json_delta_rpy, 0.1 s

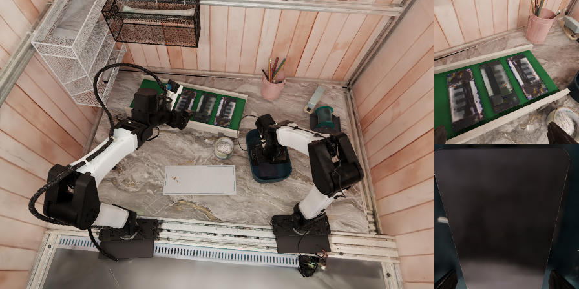R 245 -213 16, -1 0 -100, 6 -100 0, 87. L 388 112 205, 66 -54 -52, -61 -79 4, 93. Camera -151 0 942, 46 -2 -89, -3 -100 0

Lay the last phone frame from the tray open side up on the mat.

{"left": {"position": {"x": -6.0, "y": 12.0, "z": 4.4}, "rotation": {"roll": -0.8, "pitch": -1.0, "yaw": -1.4}}}
